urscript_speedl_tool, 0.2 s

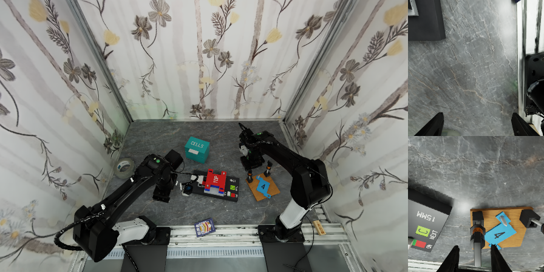R 242 787 422, 5 100 -1, 95 -5 31, 36. L -163 750 281, -2 100 -1, -20 -1 -98, 80. Camera 908, 0 78 63, 100 0 0

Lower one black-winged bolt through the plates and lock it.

speedl(in_tool([-0.002, 0.000, 0.000, 0.00, 0.00, 0.00]), a=5) # right
rq_move(171) # right
speedl(in_tool([0.000, 0.000, 0.000, 0.00, 0.00, 0.00]), a=5) # left
rq_move(43) # left
